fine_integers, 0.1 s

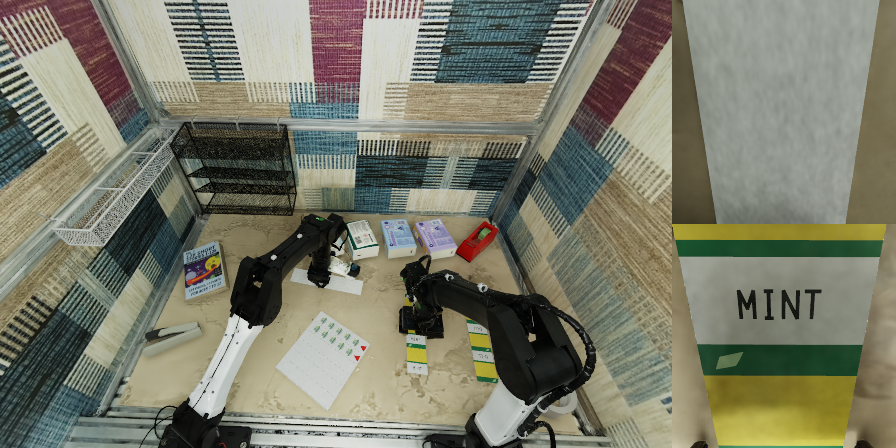R 265 -208 14, -2 -1 -100, -9 -100 1, 64. L 440 66 13, 0 0 -100, -98 19 0, 51. Camera -102 -1 834, 69 3 -72, 3 -100 -1
26540,-20778,1379,31309,-1492,-324,6383,44039,6588,1318,-19920,24253,-36,5089

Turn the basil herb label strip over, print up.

26710,-20740,2440,31330,-1494,-251,6410,43634,6853,1947,-20155,24119,356,4514
